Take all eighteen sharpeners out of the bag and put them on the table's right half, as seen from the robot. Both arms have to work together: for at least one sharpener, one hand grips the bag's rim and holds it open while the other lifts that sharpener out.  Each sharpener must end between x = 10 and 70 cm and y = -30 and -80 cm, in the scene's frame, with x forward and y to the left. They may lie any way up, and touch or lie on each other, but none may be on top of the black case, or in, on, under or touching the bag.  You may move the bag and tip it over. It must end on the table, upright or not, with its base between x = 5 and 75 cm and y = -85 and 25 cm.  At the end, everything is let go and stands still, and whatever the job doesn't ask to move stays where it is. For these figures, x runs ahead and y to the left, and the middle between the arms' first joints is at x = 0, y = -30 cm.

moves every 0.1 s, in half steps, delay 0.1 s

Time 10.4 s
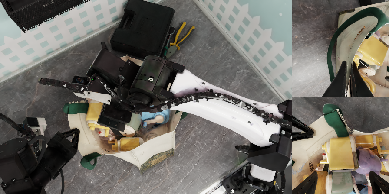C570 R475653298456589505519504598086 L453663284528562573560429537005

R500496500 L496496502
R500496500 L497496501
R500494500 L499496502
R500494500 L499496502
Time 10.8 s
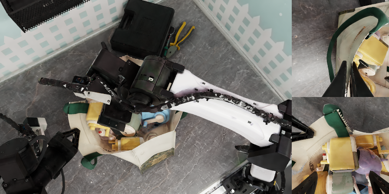C570 R474653298456589505519504598086 L453663284527562574560429537005

R489520502500498500500 L499496502
R479544503501498498500 L499496502
R471562505 L499496502
R466580505 L499496502
R470576507 L499496502
R475566510 L499496502
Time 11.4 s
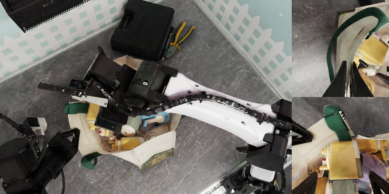C570 R471659298455589505518504598086 L453663284527562574560429537005

R483548508 L499496502
R489538507 L499496502
R494534506 L499496502
R498536503497502493500 L499496502
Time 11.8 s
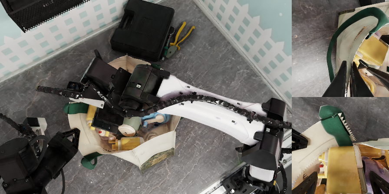C570 R469661299453588505518503598086 L453663284527562574560429537005

R498538503498500492494 L499496502
R501538503498500492494 L499496502
R501534503498500492488 L499496502
R502520501499500494488 L499496502
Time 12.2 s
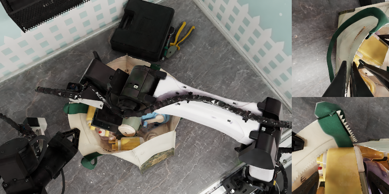C570 R468665299456590504518504598077 L453663284527562574560429537005

R501506503501500498488 L499496502
R501498503502500501488 L499496502
R501496503502500501488 L499496502
R502496501500500500488
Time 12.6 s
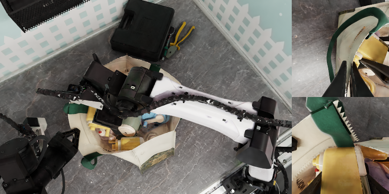C570 R468666299457590505518504598062 L453663284527562574560429538005

R503496499500500500488
R501496498500500500494
R501496498500500500494
R501482498500500500494
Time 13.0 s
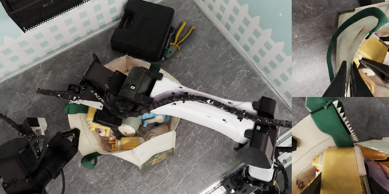C570 R468666299457590505518504598061 L453663284527562574560429538005

R503468499500500500504
R501440498
R497418501
R496404502
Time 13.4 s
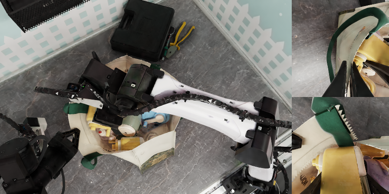C570 R468662299457590504518504598061 L453663284527562574560429538005

R503406499
R509442496
R514476497
R517502496498500492500
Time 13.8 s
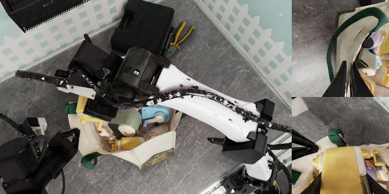C570 R467648299455589505518503598061 L453663284527562573560429538005

R508502498
R501494503
R498492503
R495490504
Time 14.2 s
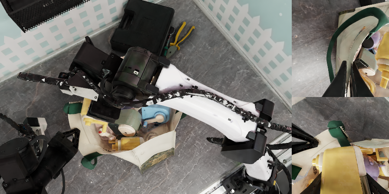C570 R469649299458591504518504598061 L453663284527562573560429538005

R495492504
R496494502
hold
hold
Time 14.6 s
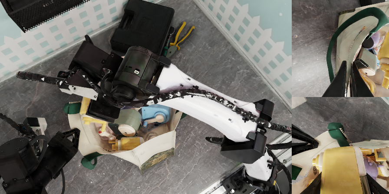C570 R468648299457590505518503598061 L453663284527562573560429538005

hold
R523488512502506504500
R549476524503510507500
R573462534504516509500
R558442532506514516500
R556428538509514520500
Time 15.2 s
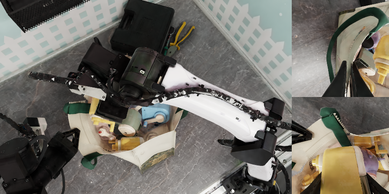C570 R475650301460591505522504598061 L453663284527562573560430538005

R558436539509514520500
R571452540506516516500
R557464534504512512500
R553458536506512516500
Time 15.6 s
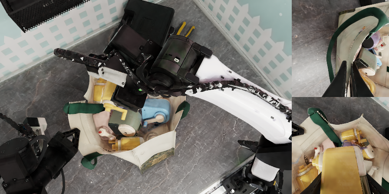C570 R485643307455589512530502595061 L453663284527562573560429538005

R554458539508510517500
R568460543506512516500
R552460533506510516500
R550460534506508516500
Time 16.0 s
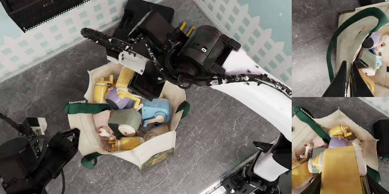C570 R494640314453587518538501593061 L453663284527562573560429538005

R551468535505508518500
R560472543505510518500
R549474535505508515500
R546474536506506516500
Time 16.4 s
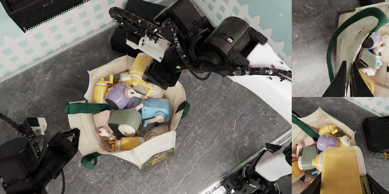C570 R505638323452584524547501589061 L453663284527562573560429538005

R546480539507506519500
R558488544505508518500
R544484535506506516500
R540486535509506515500
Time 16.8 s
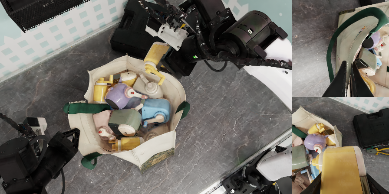C570 R513638329451582528552502586061 L453663284527562573560429538005

R540494537508504517500
R550502544508506517500
R540494537509506515500
R534498536510506514500
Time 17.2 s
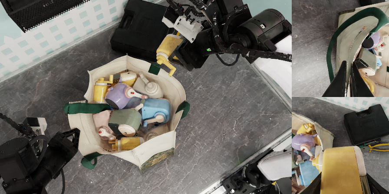C570 R521641337450581532558503582061 L453663284527562573560429538005

R534504536512504515500
R542514543511506516500
R537504535510506514500
R533504537513506513500
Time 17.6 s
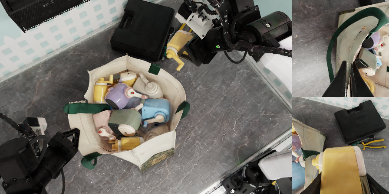C570 R530648344451579536564504577061 L453663284527562573560429538005

R529508537515504514500
R537524542512506515500
R530512535511504512500
R528512539514504511500
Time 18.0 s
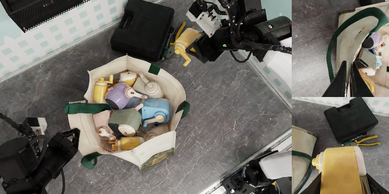C570 R537654350452578541568504573061 L453663284527562573560429538005

R525520542514504511500
R535540546510506511500
R529530537508506510500
R527534540508506510500
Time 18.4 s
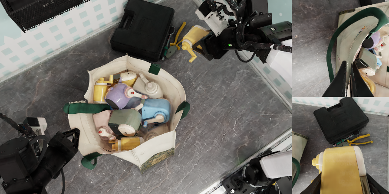C570 R542658355453576545572503570061 L453663284527562573560429538005

R525542539511506509500
R531554545510508511500
R526542538506506509500
R521542537509508508500
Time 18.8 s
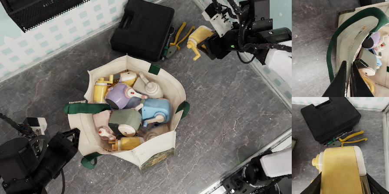C570 R548666360455574549576503565061 L453663284527562573560429538005

R518544535512508510500
R524560537512512510500
R521548530508510510500
R515548528509512508500
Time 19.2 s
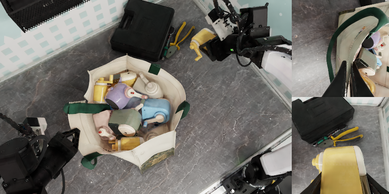C570 R552678364457573553579503561061 L453663284527562573560429538005

R512548529514516509500
R513562527514518509500
R514554523509516508500
R511542521510514506500
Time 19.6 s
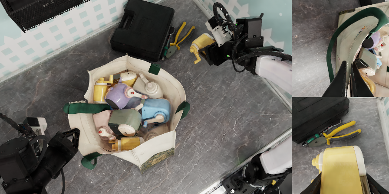C570 R553687366459572556582503557061 L453663284527562573560429538005

R508524521515512507500
R507524519513510506500
R506526513508508505500
R505524510508508505500
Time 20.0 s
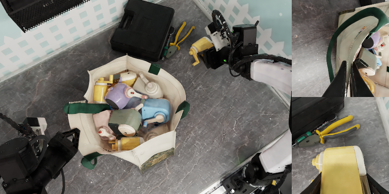C570 R554693368461570559585502553061 L453663284527562573560429538005

R504514509507506504500
R503512507507504504500
R503512507505504503500
R502514504505504503500
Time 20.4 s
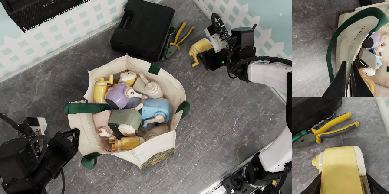C570 R555697369461569561585502552061 L453663284527562573560429538005

R503518499
R503516499
R503512499
R503506502502502504518
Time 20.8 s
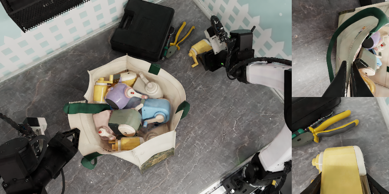C570 R555699369462569562586502551061 L453663284527562573560429538005

R504502500502502504518
R504504498502502504512
R502508494
R501510491
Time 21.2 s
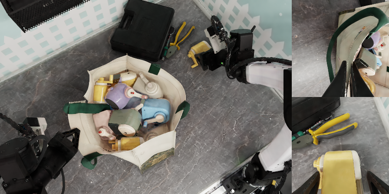C570 R555698370462567564586501551078 L453663284527562573560429538005

R502512489
R501510491
R500506496
R499504497
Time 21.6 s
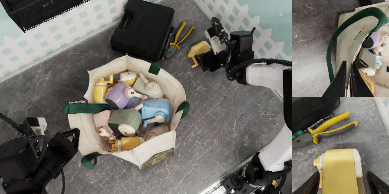C570 R555699369461567564586502551078 L453663284527562573560429538005

hold
R501504498
hold
hold
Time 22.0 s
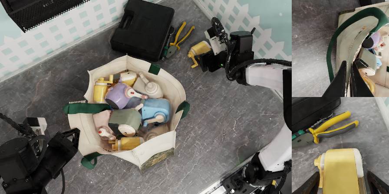C570 R554699369461567563586502551078 L453663284527562573560429538005

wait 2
R511456483
R520412465
R510370447
R494344439
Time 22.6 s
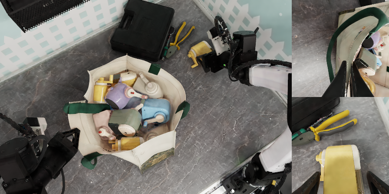C570 R557690366461567564587503549078 L453663284527562573560429538005

R465360428497496498500
R445380423490496496500
R427390421489496495516
R430392420489500495516
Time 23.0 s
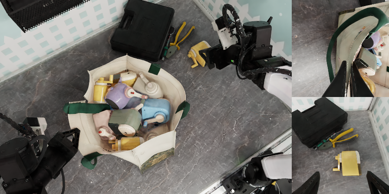C570 R550671358458565564585502553082 L453663284527562573560429538005

R434394421490502494508
R435394419490504494500
R433400415493506493500
R432406412493506493500
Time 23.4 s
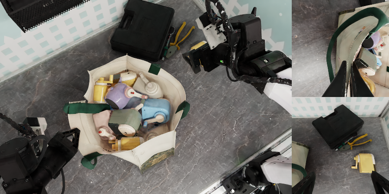C570 R535655346455567559582504558094 L453663284527562573560429538005

R443426419494506491500
R454442431495508490500
R463456439496508488500
R479470458498510489500
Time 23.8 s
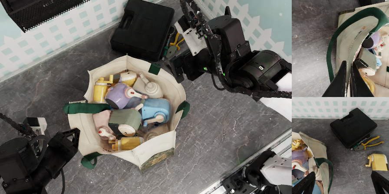C570 R520643332454570555579504561094 L453663284527562573560429538005

R473480460498508489500
R466486457500506488500
R448482448500500488500
R462478459503502492500
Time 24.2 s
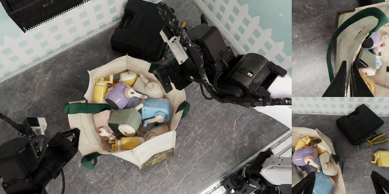C570 R513643326457574552578503562094 L453663284527562573560429538005

R465488469503502492500
R464498468501502491500
R446506461502498489500
R456502468503498492500
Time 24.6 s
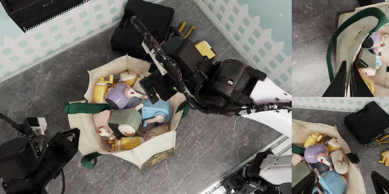C570 R502646318458577548576501566094 L453663284527562573560429538005

R463512477502498494500
R464518482502498494500
R453526480502496494500
R454518483504494498500
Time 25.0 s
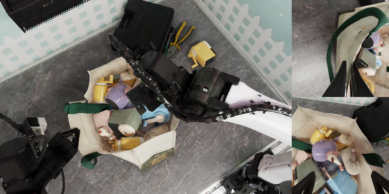C570 R497652314460581544573499568094 L453663284527562573560429538005

R459510490503496502500
R466502498506498506500
R467506496504496505500
R469510492503494502500
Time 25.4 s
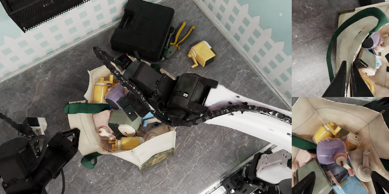C570 R491657312460582541571499570094 L453663284527562573560429538005

R475512491
R479510492502496501500
R482508491
R485510490500496500500
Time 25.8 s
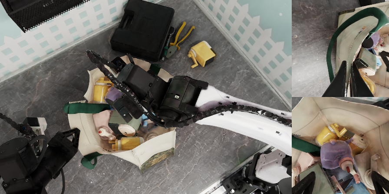C570 R488660312459582540570500571094 L453663284527562574560429538005

R485510490
R486512489501496498500
R488508490
R492502490
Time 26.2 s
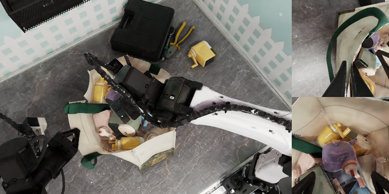C570 R486663311459582539569500572094 L453663284527562574560429538005

R495498492
R497498493
R497498493
R497498493
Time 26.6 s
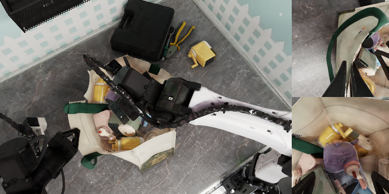C570 R485663311458582539569501573094 L453663284527562574560429538005

R499498494
hold
R503498502
R504498505
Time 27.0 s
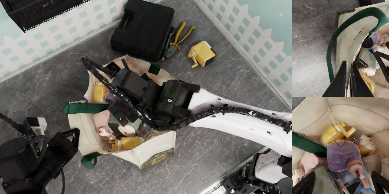C570 R485663310458582538568500573094 L453663284527562574560429538005

R504498505
R503498502
hold
hold
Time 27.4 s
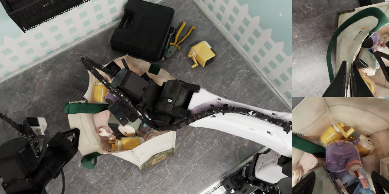C570 R485663310459582540568500573094 L453663284527562574560429538005

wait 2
R488522511
R476544523499502497500
R468558532
R465564532
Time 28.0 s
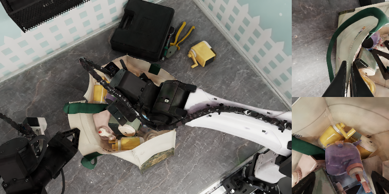C570 R483668311460583539569498573094 L453663284527562574560429538005

R469542530
R475526529
R484518521
R488514516
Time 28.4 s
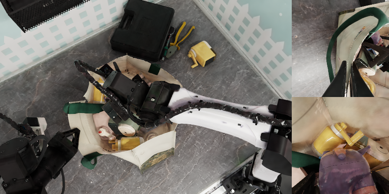C570 R479674315461583540570498572094 L453663284527562573560429538005

R490510508
R491510506
R494510506497498501494
R495510504497496501494
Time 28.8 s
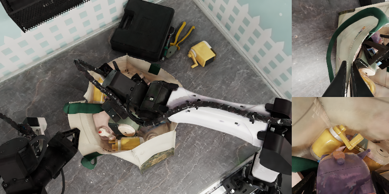C570 R479674315460582541570498572093 L453663284527562573560429538005

R495508504497496501488
R495508504497498501488
R498508503497498501488
R497506501498498499488
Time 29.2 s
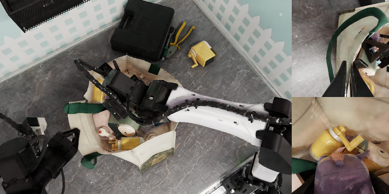C570 R478674316460582540569498572079 L453663284527562574560429538005

R497506501498498499494
R497504501500498500494
R497492501500500500494
R497478501500500500504
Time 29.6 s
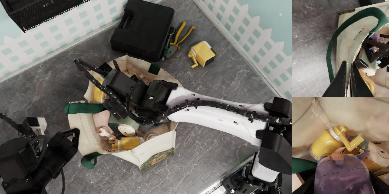C570 R478674316460582540569498572079 L453663284527562574560430538005

R497450501
R499422502
R498396499
R502380501
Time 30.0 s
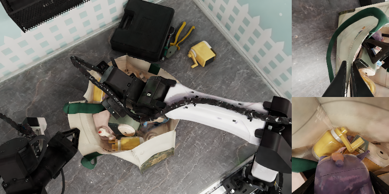C570 R478671316461584538568499573079 L453663284527562574560430538005

R507408500
R511444498
R515474495
R512478496
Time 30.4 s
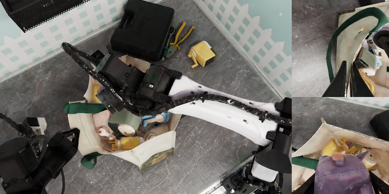C570 R477661316460583538568499573079 L453663284527562574560430538005

R507472500
R504470500
R502468501504502505500
R501470503504502505500
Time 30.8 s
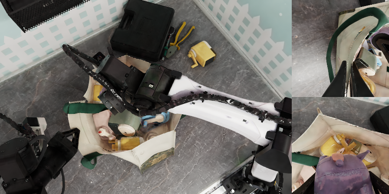C570 R478662315462584537568498573079 L453663284527562574560430538005

R501472503504502505500
R502480501
R504486500
R503486499
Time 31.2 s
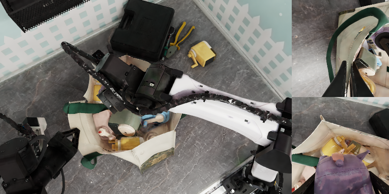C570 R478660316461584538568498573079 L453663284527562574560430538005

R503488499
R501490498
R500496500
hold
